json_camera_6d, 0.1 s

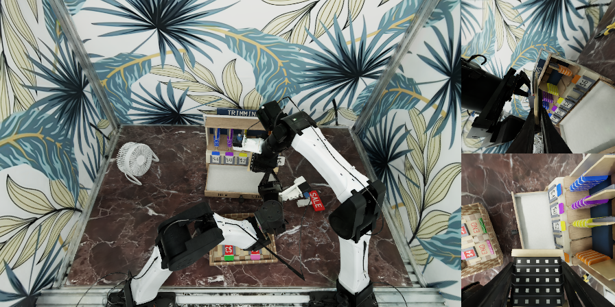R 89 23 843, -32 40 86, 21 -86 47, 66. L 127 58 812, 1 -83 56, 33 53 78, 8. Camera 879, 2 -62 -78
{"right": {"position": [0.089, 0.023, 0.843], "rotation": [-0.924, -0.331, -0.190, 0.209, -0.855, 0.474], "gripper": 0.066}, "left": {"position": [0.127, 0.058, 0.812], "rotation": [0.942, -0.176, -0.284, 0.334, 0.533, 0.778], "gripper": 0.008}}

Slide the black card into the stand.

{"right": {"position": [0.089, 0.023, 0.843], "rotation": [-0.927, -0.329, -0.182, 0.209, -0.853, 0.479], "gripper": 0.055}, "left": {"position": [0.130, 0.059, 0.810], "rotation": [0.942, -0.168, -0.289, 0.334, 0.535, 0.776], "gripper": 0.000}}
